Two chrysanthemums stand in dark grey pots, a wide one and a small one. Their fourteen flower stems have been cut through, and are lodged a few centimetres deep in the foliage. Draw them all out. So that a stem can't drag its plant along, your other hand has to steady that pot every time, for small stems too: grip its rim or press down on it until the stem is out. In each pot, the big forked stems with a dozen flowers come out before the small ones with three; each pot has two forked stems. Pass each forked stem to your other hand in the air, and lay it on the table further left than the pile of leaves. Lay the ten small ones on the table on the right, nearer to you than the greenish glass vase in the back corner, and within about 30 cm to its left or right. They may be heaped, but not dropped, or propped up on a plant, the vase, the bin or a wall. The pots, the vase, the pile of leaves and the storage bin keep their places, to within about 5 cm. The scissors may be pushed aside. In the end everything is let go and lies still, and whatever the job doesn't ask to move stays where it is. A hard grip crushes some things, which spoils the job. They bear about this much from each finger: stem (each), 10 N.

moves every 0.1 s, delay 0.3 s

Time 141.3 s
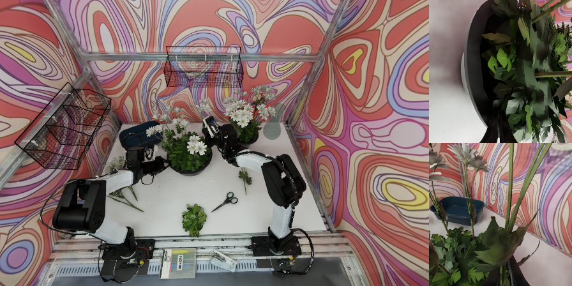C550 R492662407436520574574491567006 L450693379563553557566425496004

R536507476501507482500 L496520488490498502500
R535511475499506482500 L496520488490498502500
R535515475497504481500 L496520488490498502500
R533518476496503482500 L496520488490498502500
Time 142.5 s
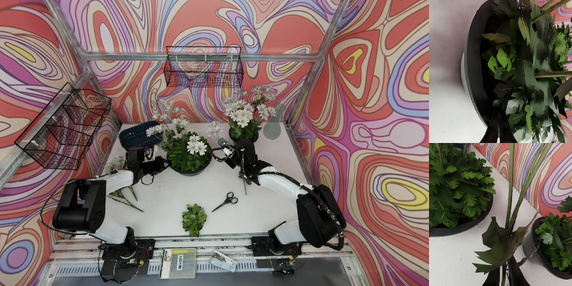C550 R521674384460551576566458562006 L450693379563553557566425496004

R535524477486500492500 L496520488490498502500
R536523477485501494500 L496520488490498502500
R537521478485502496500 L496520488490498502500
R535519480485503498500 L496520488490498502500
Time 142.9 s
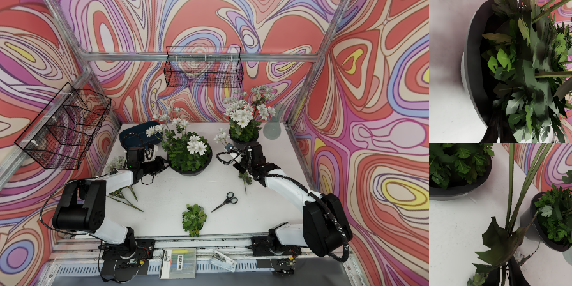C550 R533680380469562572562456565006 L450693379563553557566425496004

R536517481485505500500 L496520488490498502500
R536515482484506502500 L496520488490498502500
R535511485485507503500 L496520488490498502500
R534507490485507503500 L496520488490498502500
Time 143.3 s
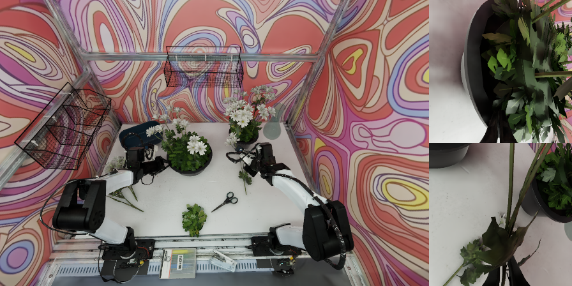C550 R547685376476572565564461566006 L450693379563553557566425496004

R534506494485507504500 L496520488490498502500
R531507496485507504500 L496520488490498502500
R531510497483507504500 L496520488490498502500
R531510499482507504500 L496520488490498502500
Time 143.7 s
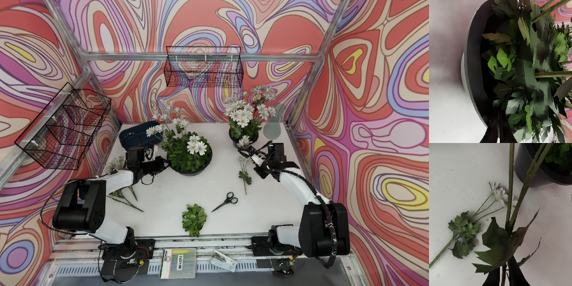C550 R561689374483580557572471563006 L450693379563553557566425496004

R526508500484506504500 L496520488490498502500
R528509502483507503500 L496520488490498502500
R527510503481507503500 L496520488490498502500
R523509504482506503500 L496520488490498502500
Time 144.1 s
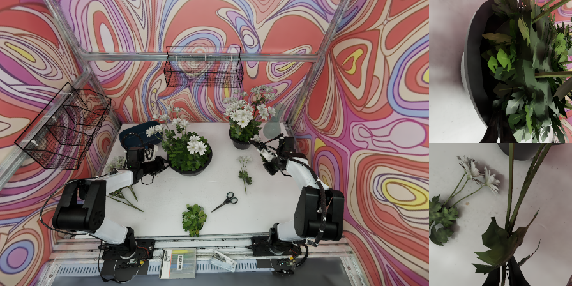C550 R575692377488588545580481557006 L450693379563553557566425496004

R525510505481508502500 L496520488490498502500
R527511505479509501500 L496520488490498502500
R523510504481508500500 L496520488490498502500
R525514504480509499500 L496520488490498502500
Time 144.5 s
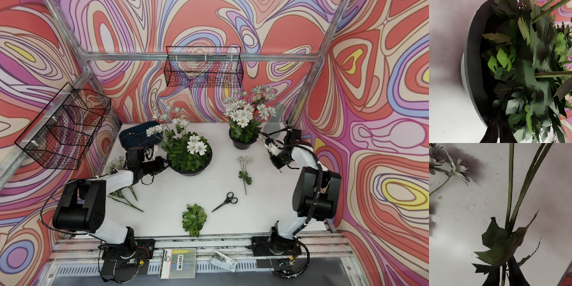C550 R584694381490593535584489553006 L450693379563553557566425496004

R524515500479510499500 L496520488490498502500
R522514500480509499500 L496520488490498502500
R515520494484507499500 L496520488490498502500
R505523486487505500500 L496520488490498502500
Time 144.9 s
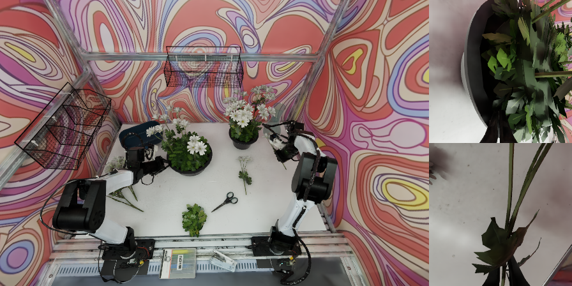C550 R593697389495598520588495547006 L450693379563553557566425496004

R500524484490504501500 L496520488490498502500
R499521487492503502500 L496520488490498502500
R498522488493503502500 L496520488490498502500
R499520491494502501500 L496520488490498502500
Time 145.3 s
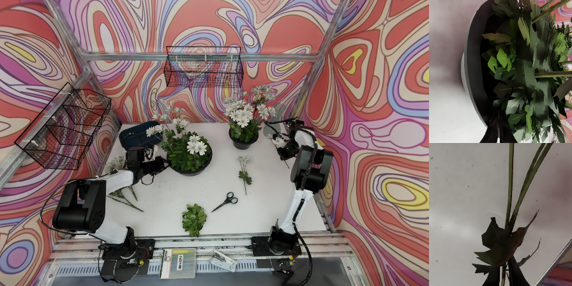C550 R598701391498599513590496544006 L450693379563553557566425496004

R499519491495502501500 L496520488490498502500
R498518491495502501500 L496520488490498502500
R498518491495502502500 L496520488490498502500
R498516491495502502500 L496520488490498502500
